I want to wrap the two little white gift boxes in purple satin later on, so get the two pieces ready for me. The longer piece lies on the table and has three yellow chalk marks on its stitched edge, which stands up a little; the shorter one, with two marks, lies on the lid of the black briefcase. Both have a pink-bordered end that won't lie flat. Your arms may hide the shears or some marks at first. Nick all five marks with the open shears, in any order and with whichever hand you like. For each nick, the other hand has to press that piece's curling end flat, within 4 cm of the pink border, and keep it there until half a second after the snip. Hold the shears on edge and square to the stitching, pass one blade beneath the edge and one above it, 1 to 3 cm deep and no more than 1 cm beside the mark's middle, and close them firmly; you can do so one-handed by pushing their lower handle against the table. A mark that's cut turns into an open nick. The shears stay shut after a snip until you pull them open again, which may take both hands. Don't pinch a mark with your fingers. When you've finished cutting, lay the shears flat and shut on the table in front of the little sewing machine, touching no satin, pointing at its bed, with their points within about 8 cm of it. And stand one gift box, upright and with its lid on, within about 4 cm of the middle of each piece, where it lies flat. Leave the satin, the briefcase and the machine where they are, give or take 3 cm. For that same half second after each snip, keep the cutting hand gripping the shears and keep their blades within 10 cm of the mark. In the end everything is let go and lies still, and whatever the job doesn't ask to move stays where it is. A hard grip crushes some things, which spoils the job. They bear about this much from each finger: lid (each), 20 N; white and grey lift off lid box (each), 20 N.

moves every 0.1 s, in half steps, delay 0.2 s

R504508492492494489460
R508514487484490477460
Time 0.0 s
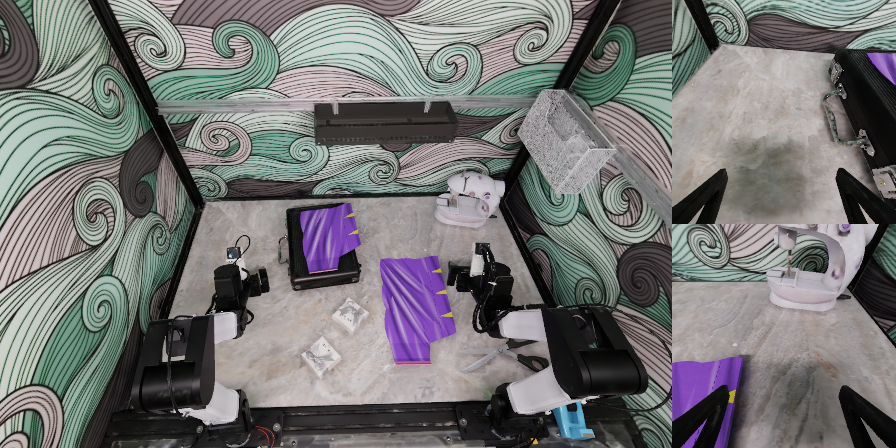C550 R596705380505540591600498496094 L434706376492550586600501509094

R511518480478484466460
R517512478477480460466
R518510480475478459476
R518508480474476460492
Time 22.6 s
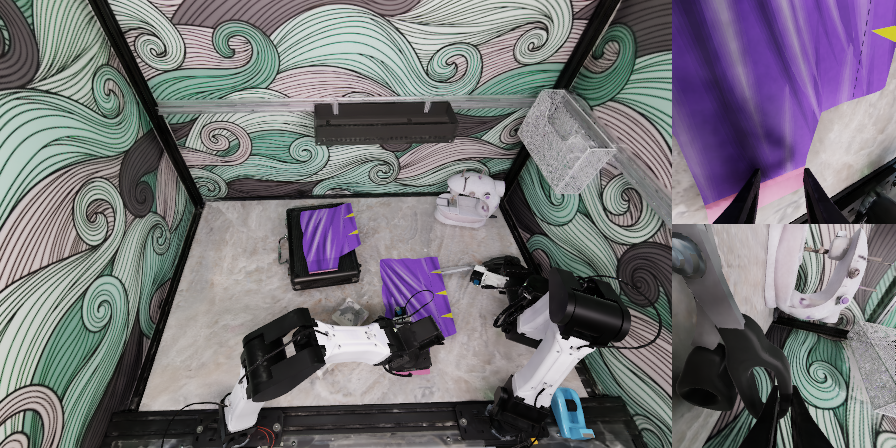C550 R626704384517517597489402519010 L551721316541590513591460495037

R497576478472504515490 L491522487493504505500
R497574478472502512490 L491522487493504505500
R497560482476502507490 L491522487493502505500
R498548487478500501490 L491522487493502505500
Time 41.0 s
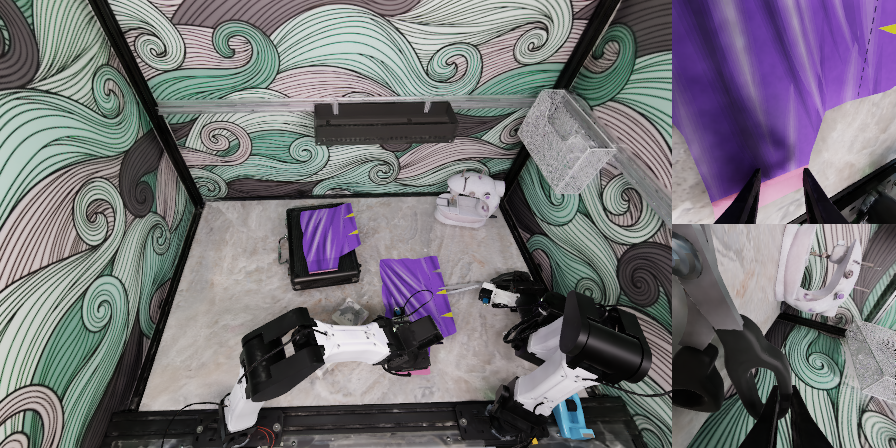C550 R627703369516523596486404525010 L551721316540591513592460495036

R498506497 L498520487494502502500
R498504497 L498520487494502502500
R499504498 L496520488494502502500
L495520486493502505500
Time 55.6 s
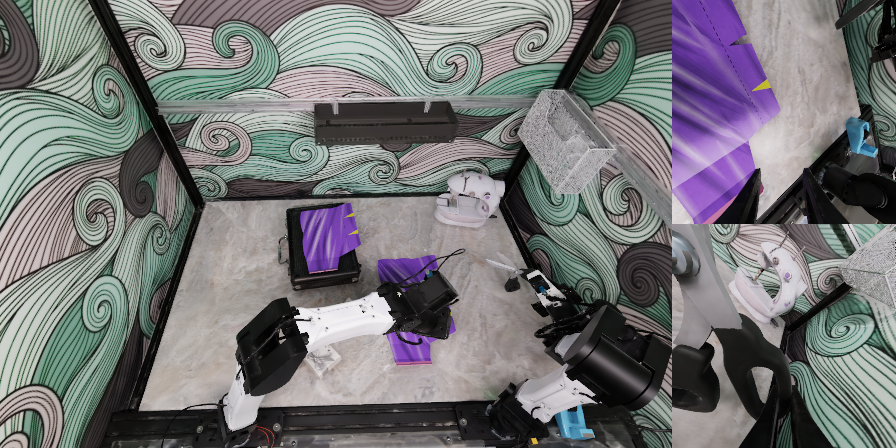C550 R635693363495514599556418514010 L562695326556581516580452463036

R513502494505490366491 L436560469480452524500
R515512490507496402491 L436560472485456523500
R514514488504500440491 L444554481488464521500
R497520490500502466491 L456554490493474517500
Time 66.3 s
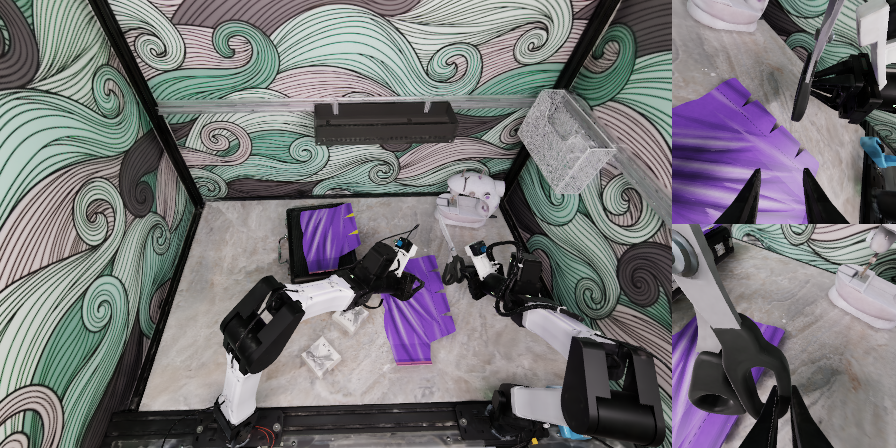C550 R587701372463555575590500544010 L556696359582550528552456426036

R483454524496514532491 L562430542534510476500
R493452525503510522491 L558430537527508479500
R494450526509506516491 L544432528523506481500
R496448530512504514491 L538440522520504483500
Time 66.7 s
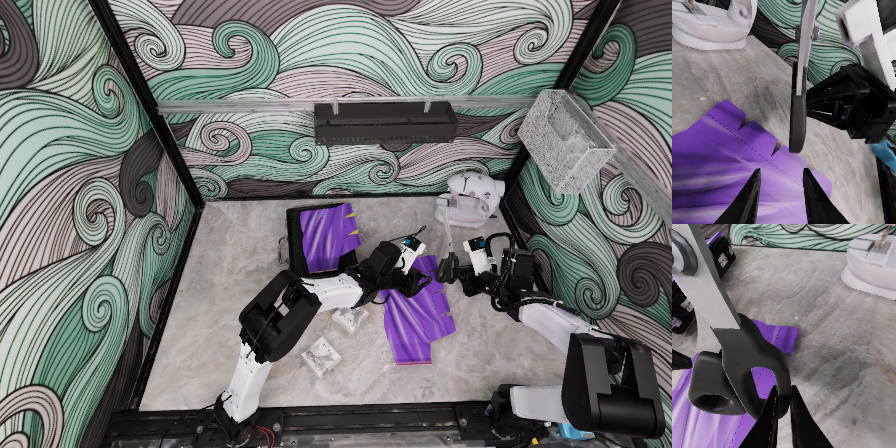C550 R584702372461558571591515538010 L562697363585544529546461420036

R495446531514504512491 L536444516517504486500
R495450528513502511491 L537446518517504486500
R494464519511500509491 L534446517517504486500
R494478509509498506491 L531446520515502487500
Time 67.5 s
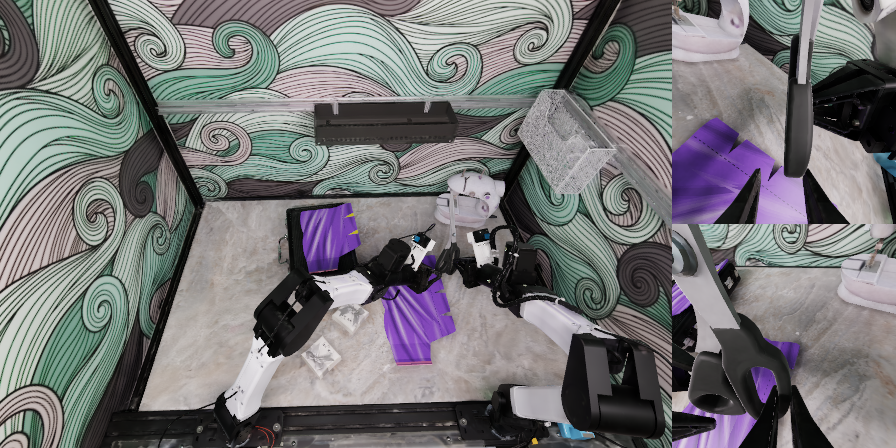C550 R583696376459552575591520536010 L569697366587540528544462419036

L515446514514500488500
L512446514514500488500
L512446514514500488500
L512446514514500488500
L512448514512502489500
L510456510511502492500
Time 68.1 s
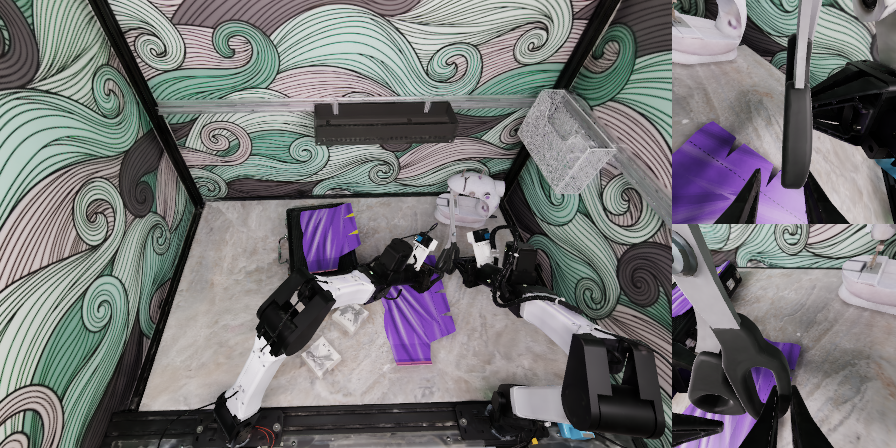C550 R583695376458552575591521537010 L571696367588539528543462418036

L505472507508500494500
L500488503
L497494500
L497498500
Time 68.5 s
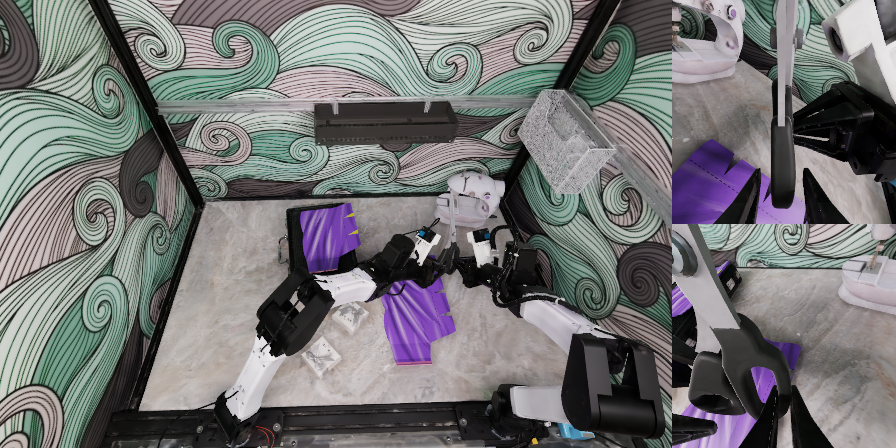C550 R583695376458552575591521537010 L573691368589534530541465416036

L496498498
L496498498
L496498498
L496500498
L496500498
hold
L499496498
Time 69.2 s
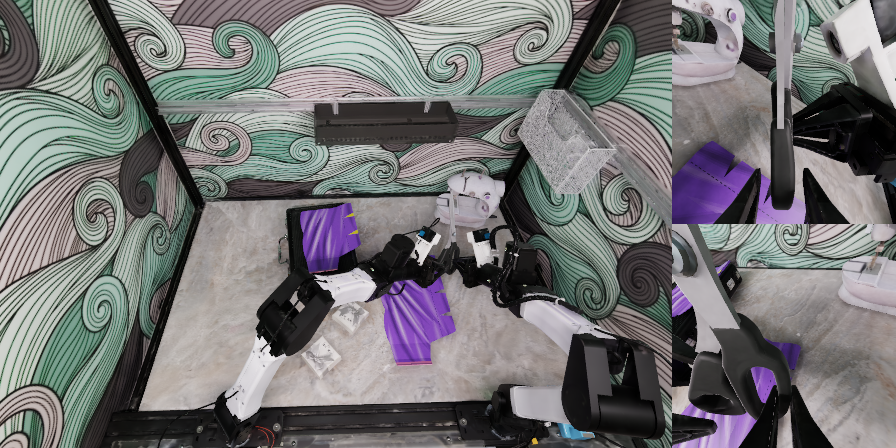C550 R583695376458552575591520537010 L573691368589534530541465416036

L500492500
L500492500
L500496500
hold
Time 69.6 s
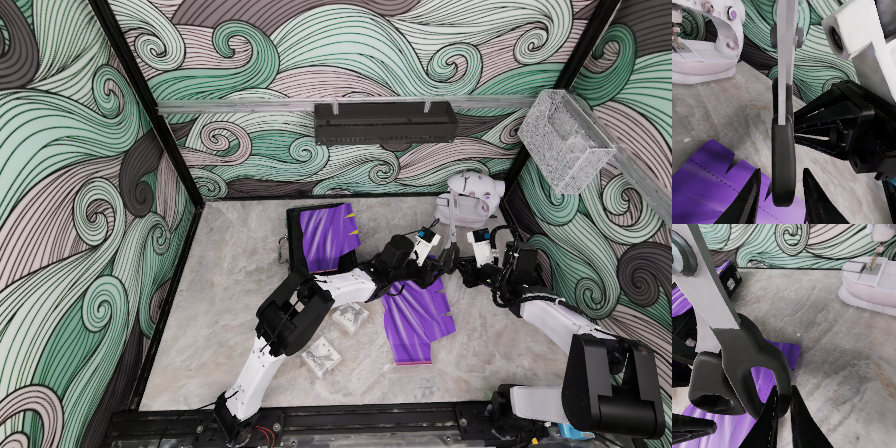C550 R583695376458552575591520537010 L572691368589534530541465416036

hold
hold
L500502500498500501465
L500502500498500501464
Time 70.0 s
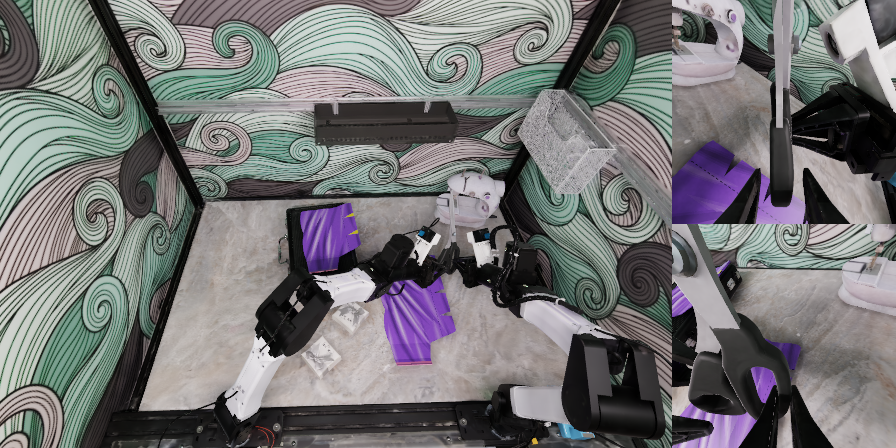C550 R583695376458552575591520537010 L572691368589534530541465416036

L500502500498502501485
L500502500498500501486
L500502500498500501486
L490496497493506515490
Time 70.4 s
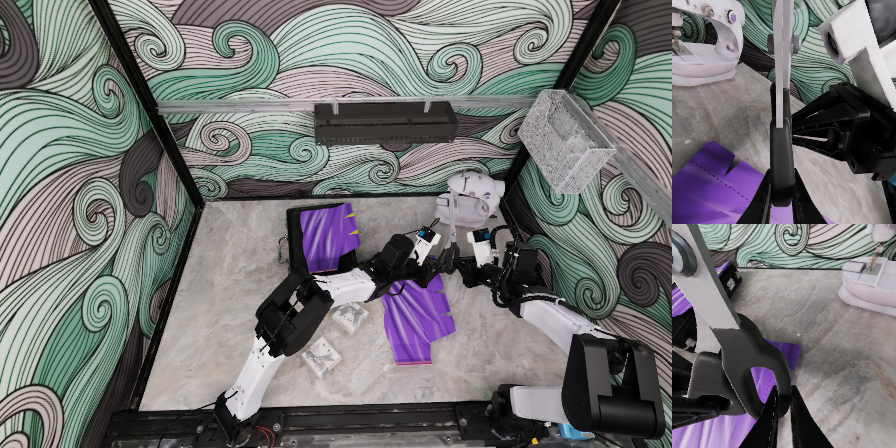C550 R583695376458552575591520537010 L572691368589534530541465416016

L477490495485512528490
L470484492479518539490
L465480488476522546490
L472486488483516534490
R496504498 L482496488487510519490
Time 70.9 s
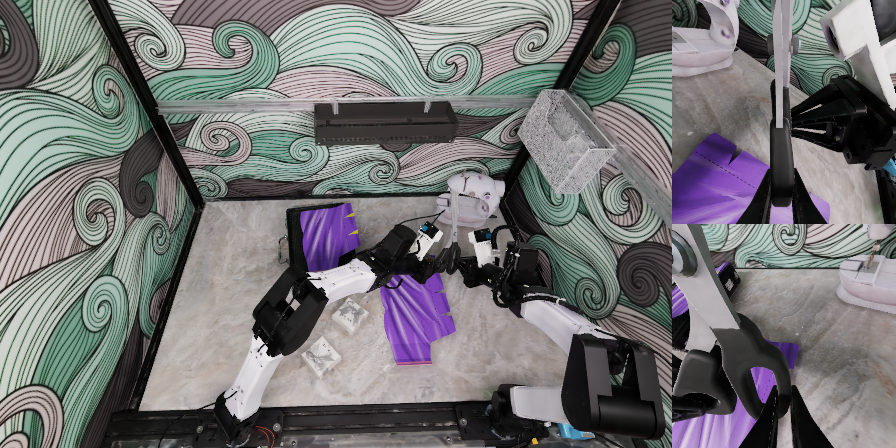C550 R584695376459552575591521535010 L570689368586546522540466415016

R498512497 L493508493490504507490
R498512497 L497510495492502503490
R499510498 L498508497
R499508498 L500506497
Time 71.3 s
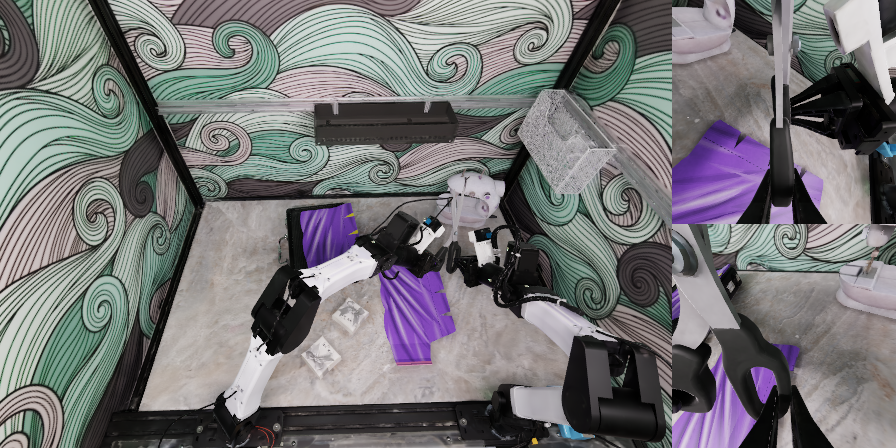C550 R584694376459551575591520537010 L568687367581556516540466415016

R500506500 L502506499
R500504500 L502504499
L503504500
L506502501
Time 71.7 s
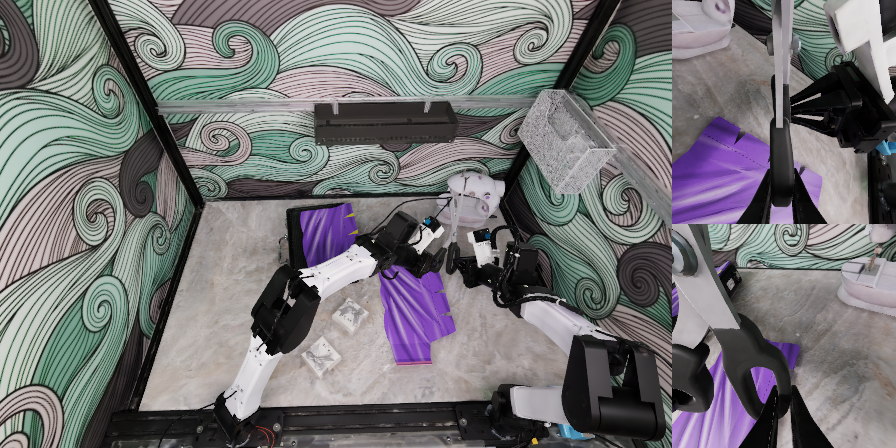C550 R583695375458552575591520537010 L567687367580557515541465415016

L506502501
L506502501
L506502501
L506502501
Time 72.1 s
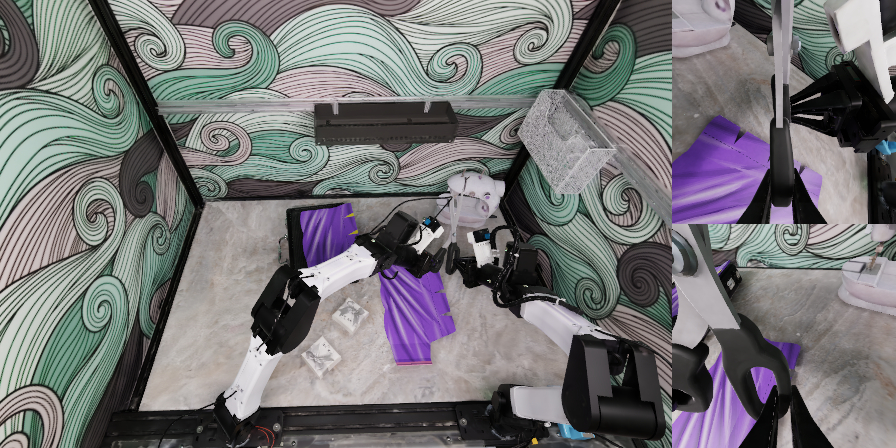C550 R583695375458552575591520537010 L567687367580558515541465416016

L506500501
hold
hold
hold
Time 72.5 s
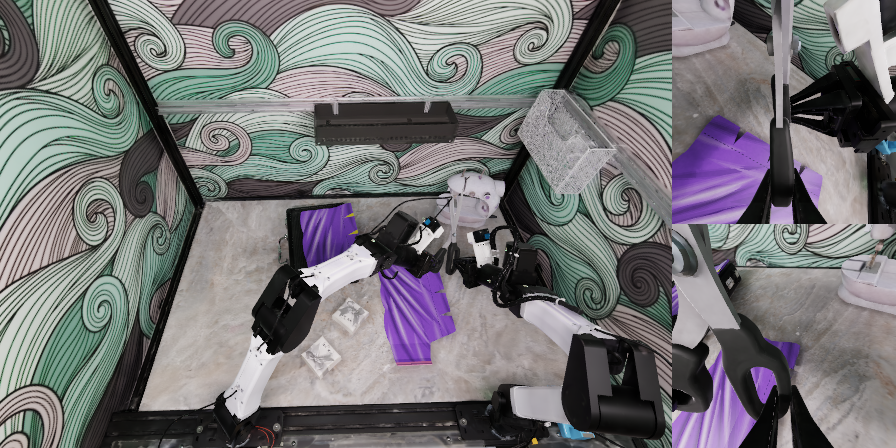C550 R583696375459552575591520536010 L567688367580558515541465416016

L501498502502500499522
L501498502502500499522
L501500502502500499518
L497504500
L496510498
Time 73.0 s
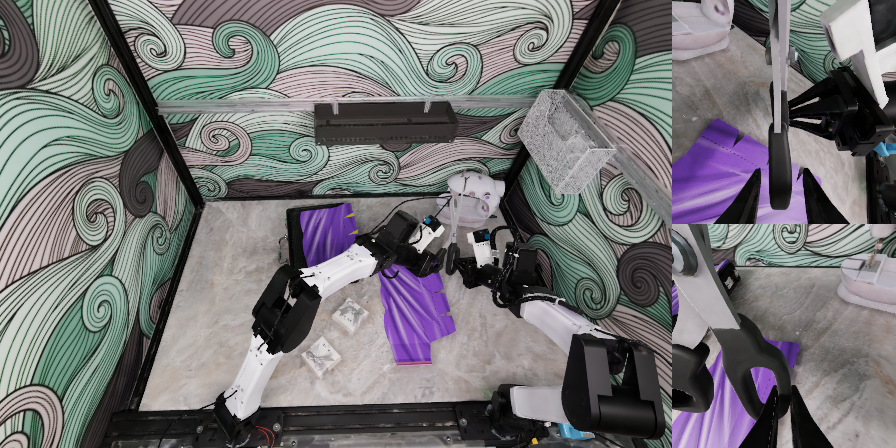C550 R583696375459552575591520536010 L568686367582556515540464416036

L493510497
L477498495
L460486492
L438470485
L421444485
R501492526512502486491 L414432500498492501500
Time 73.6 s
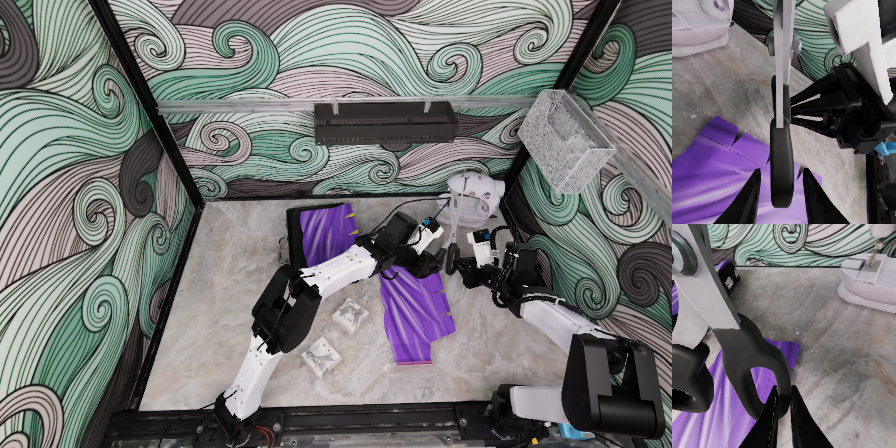C550 R583696375459552575591520536010 L565689366580558514541463416036

R503488552520502473491 L415440511492484506500
R506486577528504463491 L414470517484476512500
R509480592533508457491 L411498519474472516500
R514462606542512455491 L407510522473468517500
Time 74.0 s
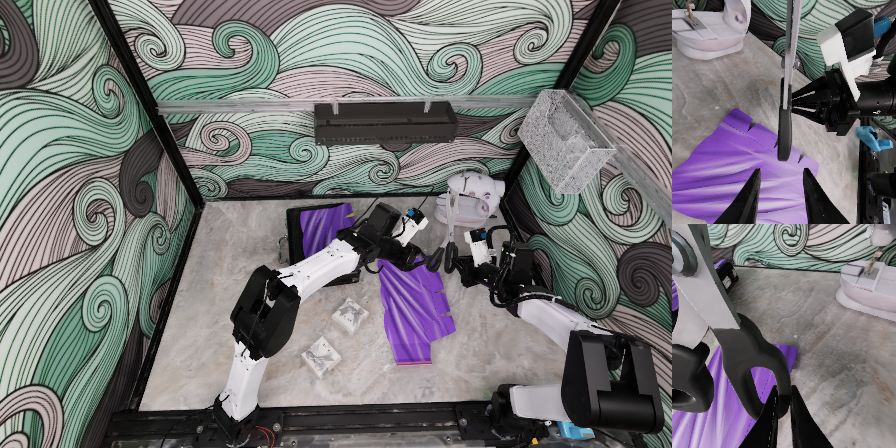C550 R583697378461552576592514538010 L555680368580557517544463419036

R516450612546514455491 L403508525473464517500
R518442615549518455491 L400506525476462517500
R519436614550520457491 L397508524474462519500
R520430608551524461491 L395508521474460519500
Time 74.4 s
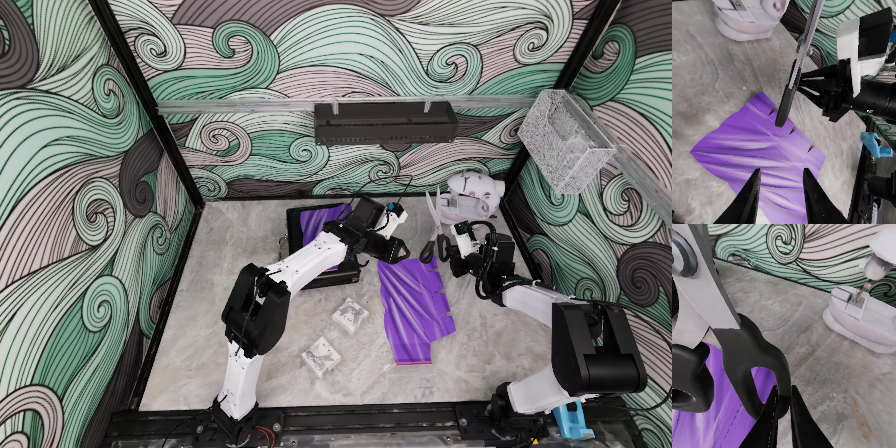C550 R582698390472549582592490537010 L544682374574564521558456431036

R521424603552526463491 L393508519474460519500
R519426592551528464491 L392498513476458517500
R516430582547530466491 L391488509477460516500
R516438557537512432491 L391482502479460515500
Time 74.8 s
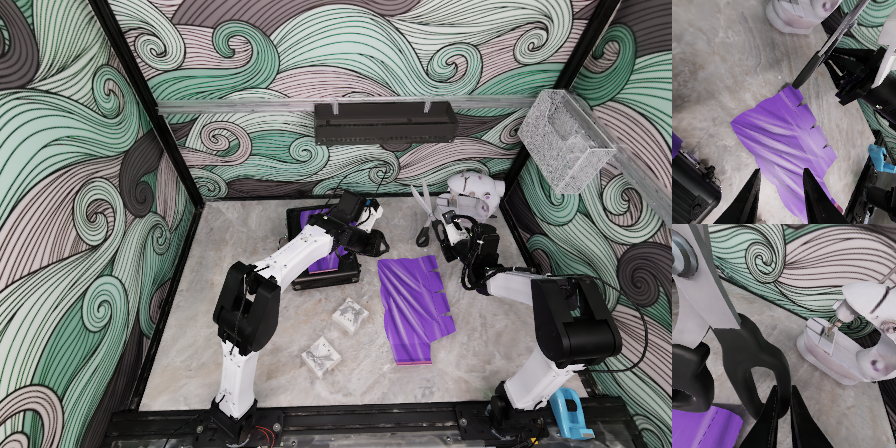C550 R583694406487535593589462527010 L529685380563573525573453451036

R518446536530496398491 L390482497479460515500
R518452522522484369491 L391488489477460516500
R513460518516478354491 L392494483474460516500
R503476525514492382491 L395506476471460518500
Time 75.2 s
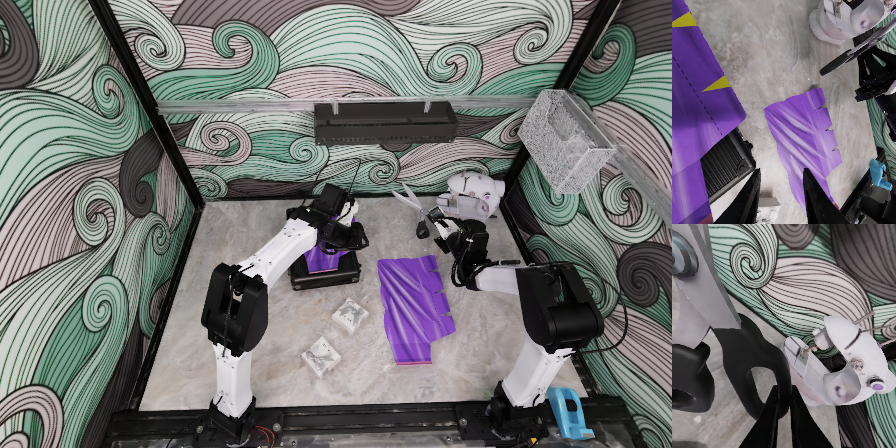C550 R583690411496527596565428523010 L515684383555578529583453470036

R496490532516506415491 L396516471468462518500
R487506534517514444491 L402524466467464519500
R488510528515518462491 L410526463468466518500
R496500522516520474491 L425524463473472517500
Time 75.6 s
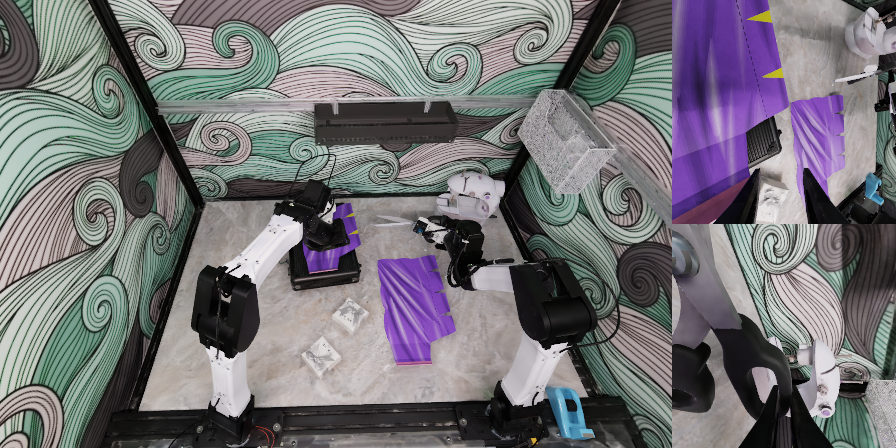C550 R581694413501525597519405525010 L502685383546585527589455492036

R499486526517516486491 L447524464480480514500
R496476530518512494491 L462522468488488511500
R494474529517510500491 L472518471491492509500
R493478525514508502491 L477512477496494508500
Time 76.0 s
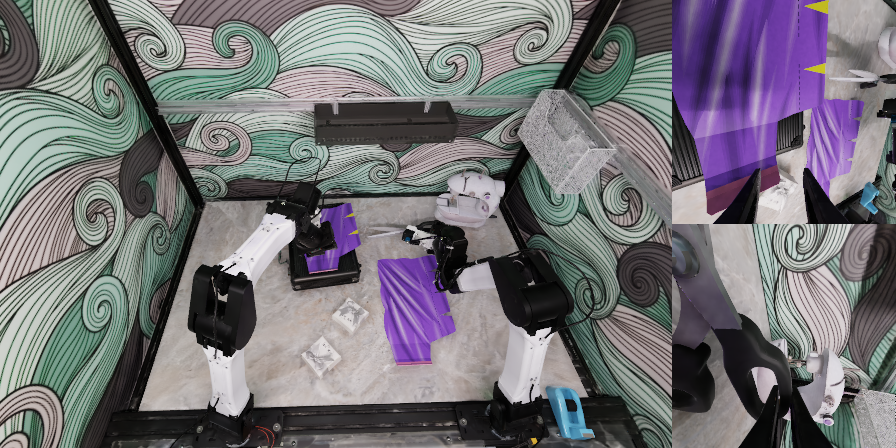C550 R578699415507524597508403523010 L495690381540589522591458505036

R492484523512506504491 L481504484499496506500
R493486522511506505491 L482504486502496506500
R493488522510506503491 L482502486502496506500
R492488520510504503491 L482502486502496506500
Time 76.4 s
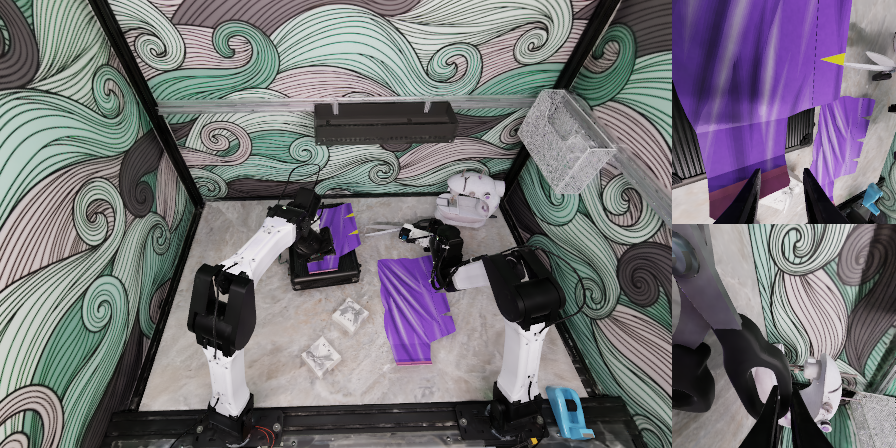C550 R576700417507522597507403521010 L495693379539590520591459506036

R494484519511506505491 L484498487502496506500
R499482516511506505491 L484494487501496504500
R499480513511506505491 L484492487501496504500
R501480512508506504491 L484492484501498504500
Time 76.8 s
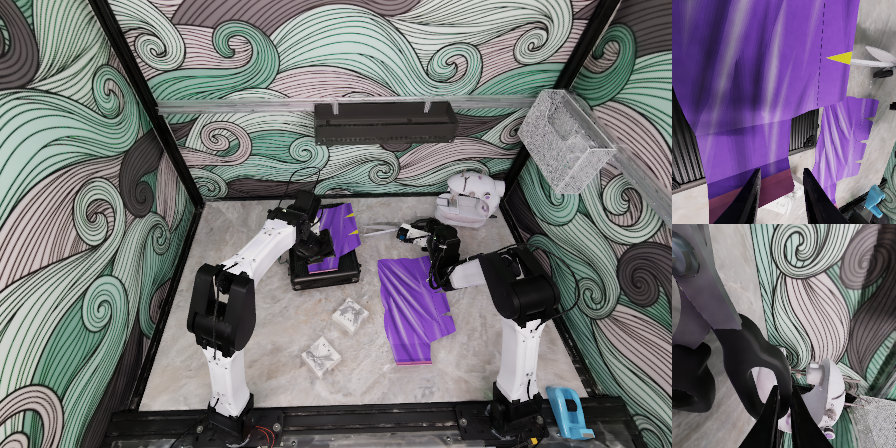C550 R575701419506522597507402521010 L494695379539590521591459507036

R501480512508506504491 L484492484499498506500
R503482510508506504491 L483492483499498506500
R501484509508506504491 L485492486499498506500
R503492505505506504491 L486496488
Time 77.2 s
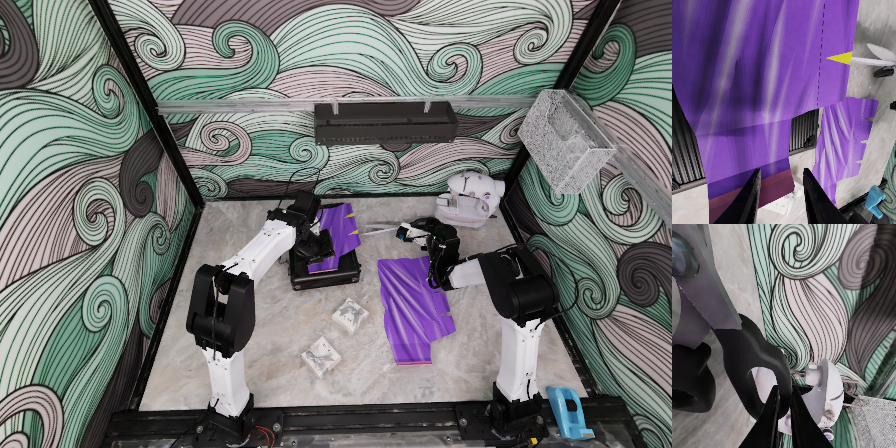C550 R575699420507520598507402520010 L494694379539590522591459506036

R502496503 L491504491
L494508495
L496506498
L499504498
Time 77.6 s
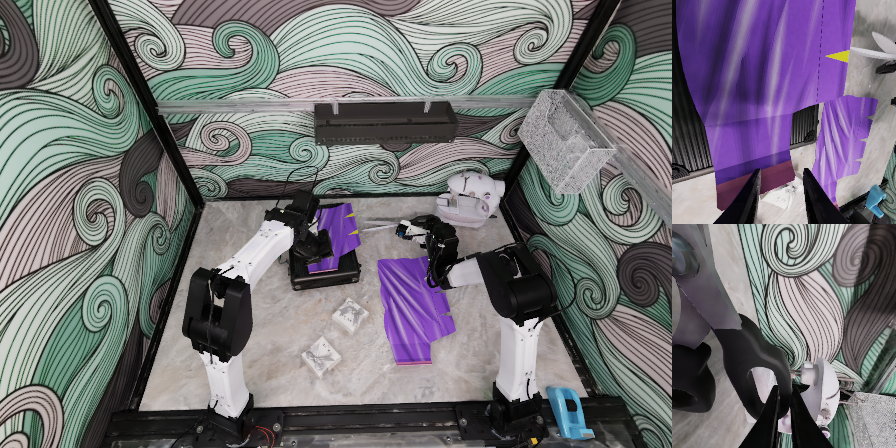C550 R575698420509518598508402517010 L493693377537590522592461507036

hold
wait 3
R488500496500496500491 L499528496494502499500
R475502493498492501491 L499554488486504498500
R465502493498490501491 L501566484487504499500
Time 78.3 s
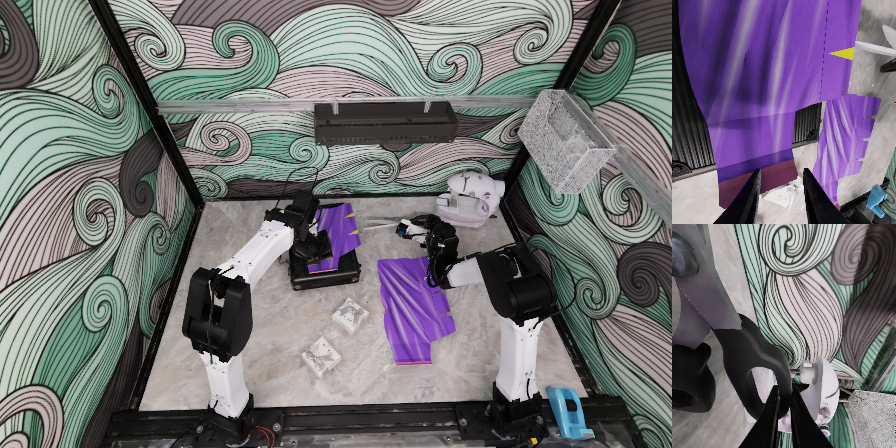C550 R575698420509518598509402517010 L493694377537591521592461507036

R461502491498488501491 L508566487492504499500
R461502491498490501491 L514556488497506495500
R461502491498490501491 L517544493501506494500
R466502490500490500491 L519536499503506493500
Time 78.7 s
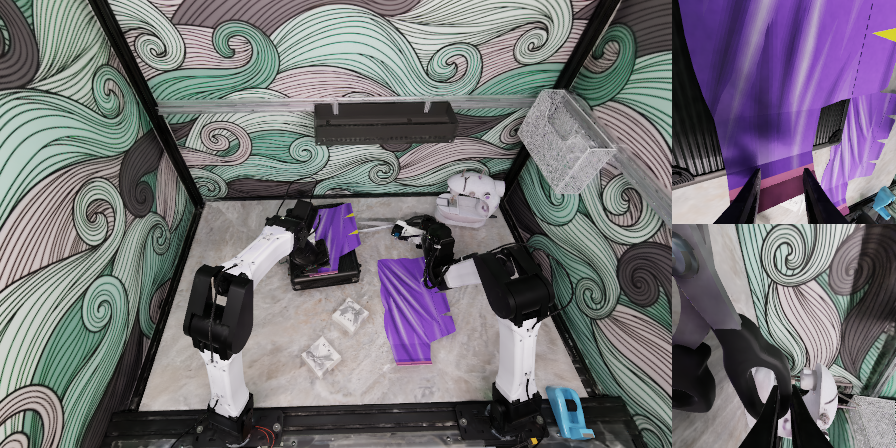C550 R570698419505518598509402517010 L490703373535593515593464511036

R469502490500492500491 L518530502501506494500
R483508493500494503491 L516530501
R493516493497496507491 L513530501
R503522493496498508491 L512530499
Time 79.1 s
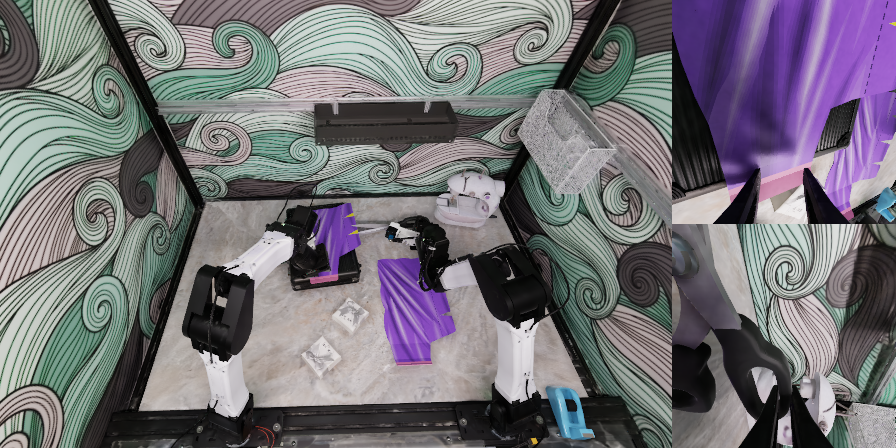C550 R564698418502517599509402517010 L491705374537591517592461510036

R505528494494500509491 L510530497
R507530493494500509491 L512530496
R510532493494500509491 L510530497
R513532491495500511491 L509530496
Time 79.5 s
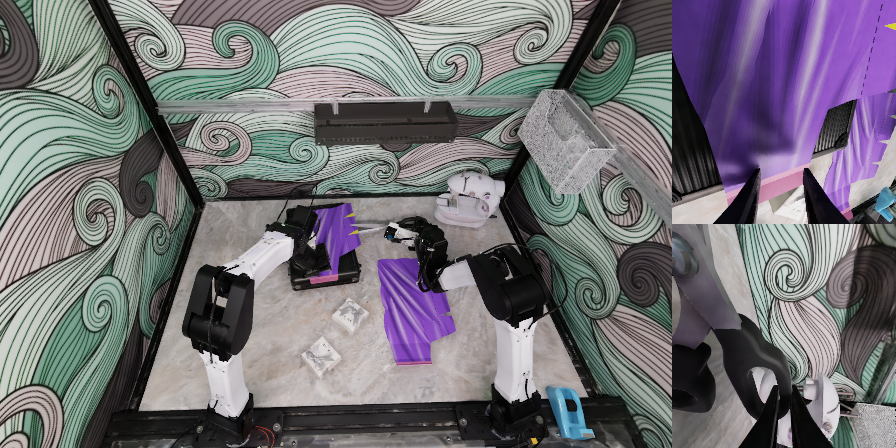C550 R564699419501518598513402517010 L491705374537591517592461509036

R511528492496500508491 L509530496
R510524490496500505491 L509530496
R509522489 L509530496
R509522489 L509530496
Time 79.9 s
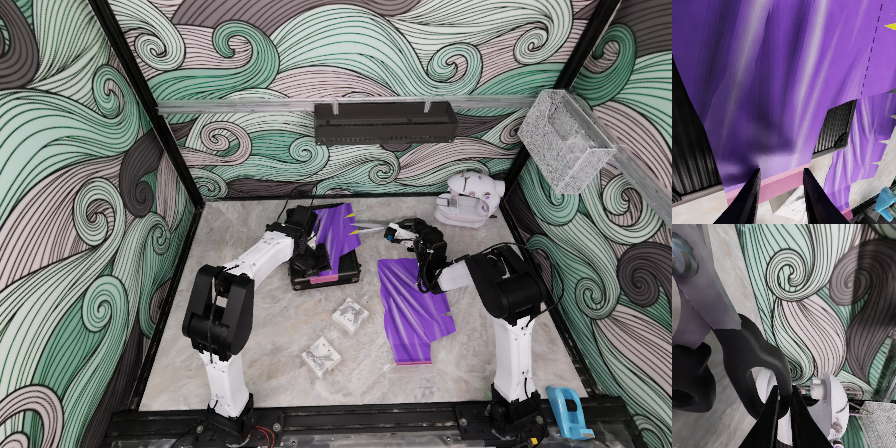C550 R564701419501517599517403517010 L491705374537591517592461509036

R509522489494498499491 L511530495
R509522489494498499491 L511530495
R509520491494498499491 L509530496
R508516494494500499491 L509530496
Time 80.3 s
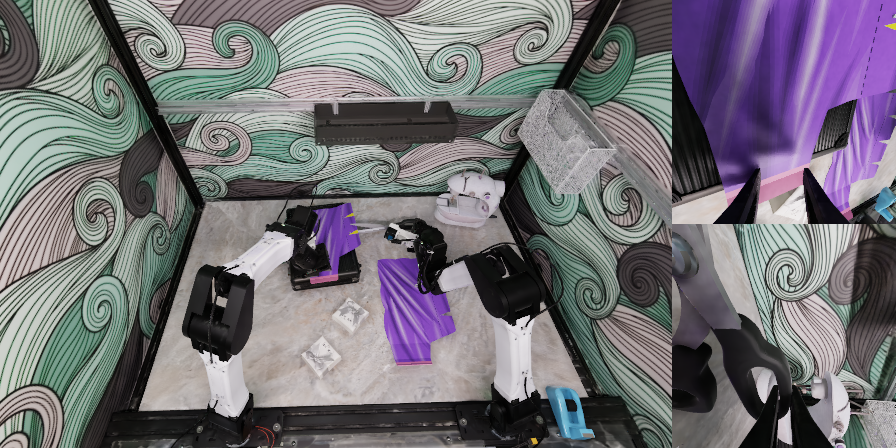C550 R564701418501517599518403516010 L491705374537591517592461509036

R508512497 L509530496
R504508499 L509530496
R502506499 L509530496
R502506499 L509530496
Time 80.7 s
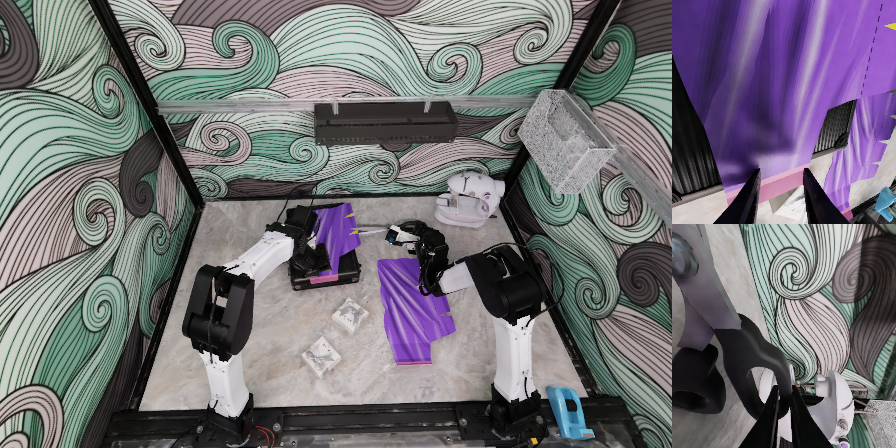C550 R565702417500518598518403518010 L491705374537591517592461509036

R500506500 L511530495
R500506500 L509530496
R501524494493500500491 L509530496
R503540490488502504491 L509530496
R504556488484502502491 L511530495
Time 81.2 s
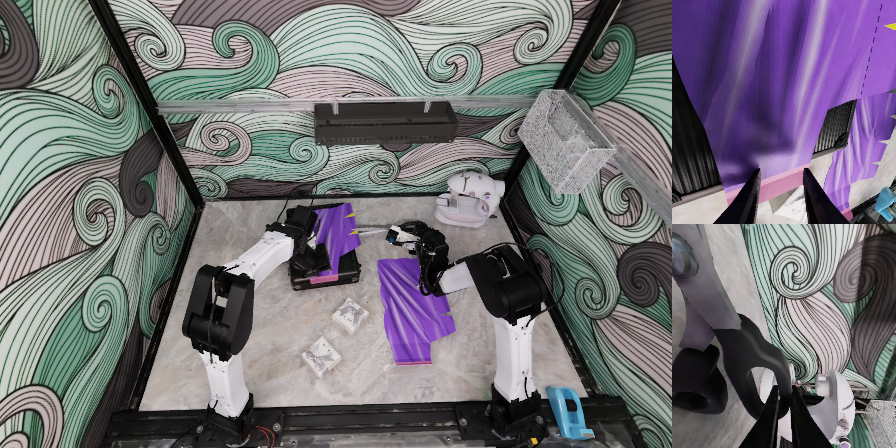C550 R565703417500519598518403518010 L491705374537591517592461509036

R504564485482500498491 L511530495
R503568483479500495491 L509530496
R504568482479500495491 L509530496
R506576481475500493491 L509530496
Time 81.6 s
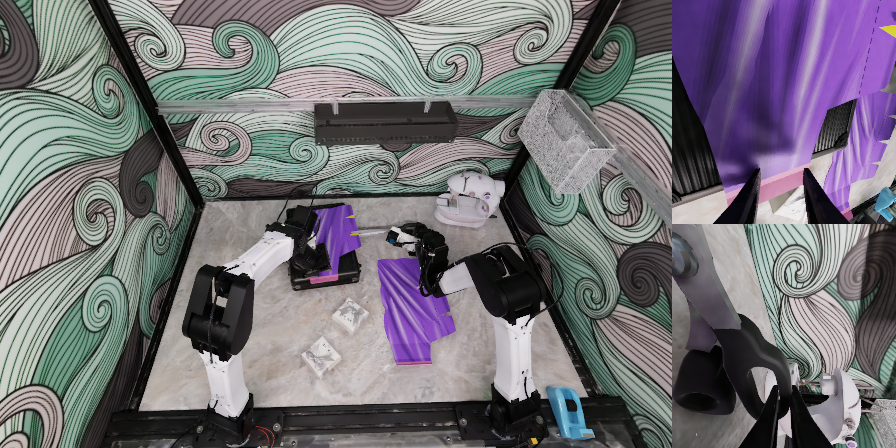C550 R566704417500519598520404519010 L491705374537591517592461509036

R505582479473500492491 L509530496
R505588477471500491491 L509530496
R507592475470500492491 L509530496
R506598474469500490491 L509530496
R508604473466500490491 L509530496
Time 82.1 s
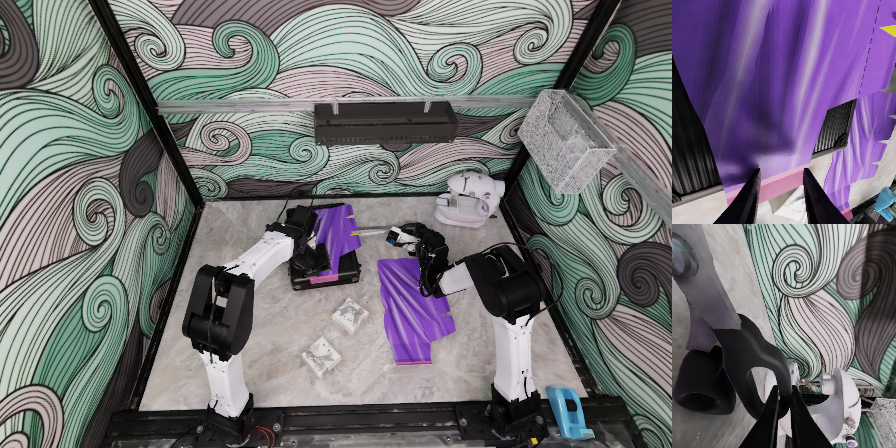C550 R566704417501519598521404518010 L491705374537591517592461509036

R508606473465500488491 L509530496
R508606473465500488491 L509530496
R506606471465500488491 L509530496
R506606471465500488491 L509530496
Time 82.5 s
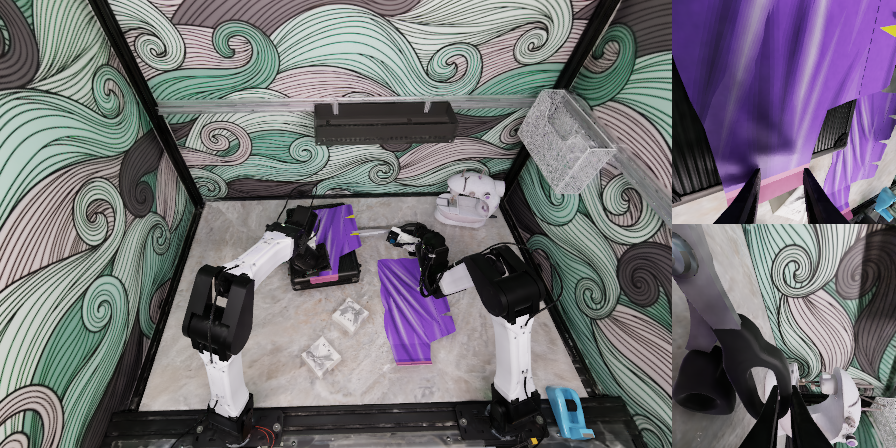C550 R566704417501519598521404518010 L491705374537591517592461509036

R508606473463500489491 L509530496
R508606473463500489491 L509530496
R508606473463500489491 L509530496
R508604473465500488491 L509530496
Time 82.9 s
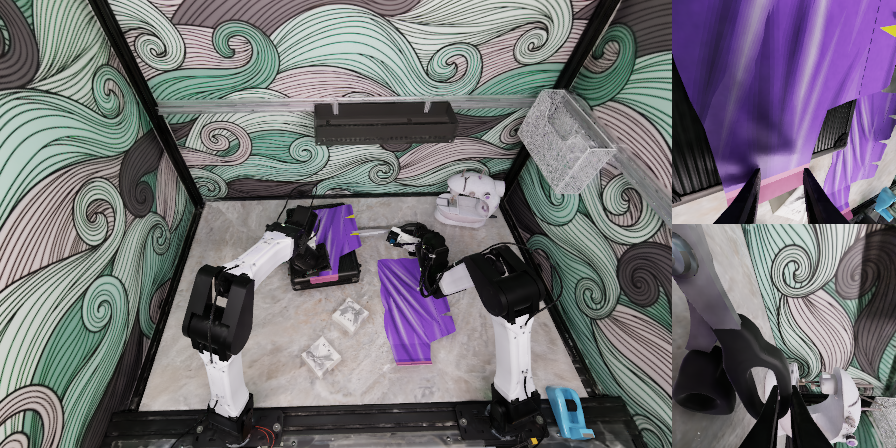C550 R566704417501518598521404518010 L491705374537591517592461509036

R505578477471498484490 L509530496
R505578477470498482491 L509530496
R505578477470498482491 L509532496
R505580477469498480491 L511532495
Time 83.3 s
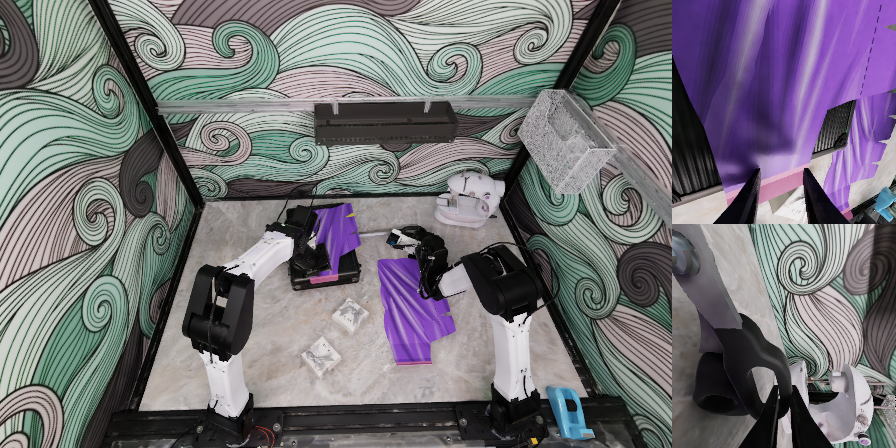C550 R566707416501520598524405520010 L491705374537591517592461509036

R504578478469496480491 L511530495
R504580478467496482491 L509530496
R504580478467496482491 L509530496
R504556485478498486491 L509524496
R504532492487498492491 L508518497
R502514499493500497491 L507508500
R502492506501500502491 L508498504
R527486510502500499491 L509470509
R552482515500500497491 L507446517
